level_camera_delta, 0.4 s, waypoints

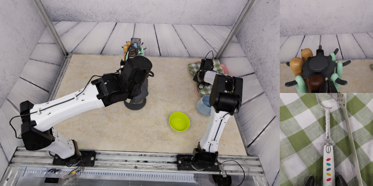R 432 802 650, 33 79 52, 85 -1 -53, 26. L -6 423 460, 7 16 99, 100 2 -7, 0. Camera 825, 1 83 56, 100 -2 0

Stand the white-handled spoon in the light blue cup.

R500500500500500500474 L502503499500517501500
